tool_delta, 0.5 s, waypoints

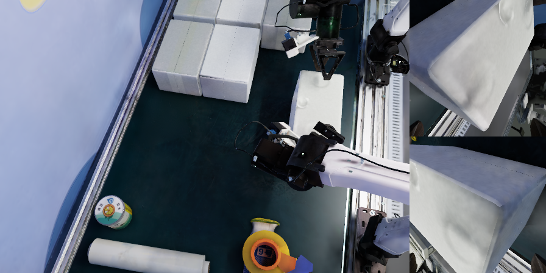R 260 731 543, -2 77 -64, 7 64 77, 97. L 209 724 317, 42 63 65, 46 -77 44, 97. Camera 896, -9 90 43, 100 10 0

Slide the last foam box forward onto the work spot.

R483507460500494501501 L482505464499492498499
